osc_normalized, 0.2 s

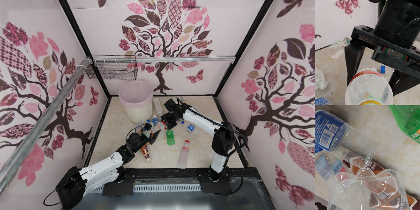R 301 5 163, 10 42 -90, -81 -49 -32, 58. L 236 66 222, 71 -69 -12, -70 -72 1, 47. Camera -125 54 897, 64 0 -77, -1 -100 -1

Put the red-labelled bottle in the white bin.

[-0.001, -0.004, 0.000, -0.004, -0.003, -0.002, -0.07, -0.001, 0.000, -0.006, 0.006, -0.002, 0.005, 0.73]
